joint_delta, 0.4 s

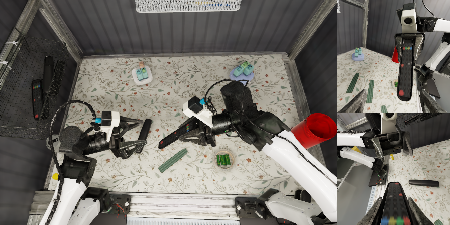R joints 33 75 68 -32 -57 -16, 199 -6 300, -12 93 -34, 95 1 -31, 35. L joints -6 45 28 17 68 -14, 203 125 293, 26 -97 -1, -94 -26 23, 73. Camera -1 -3 868, 42 7 -90, 2 -100 -6

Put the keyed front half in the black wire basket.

R498490511500501507465 L422616481664559444501
